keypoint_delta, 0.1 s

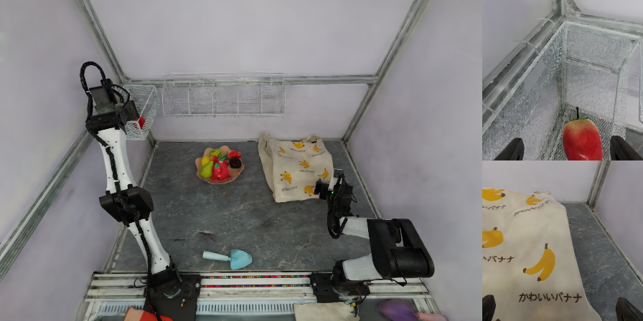R 395 764 500, 26 31 91, 96 -11 -24, 96. L -466 486 661, -32 43 84, 93 1 36, 67. Camera 882, -1 77 64, 100 1 0

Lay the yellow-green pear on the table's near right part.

R500500500 L501498500505500501496500498
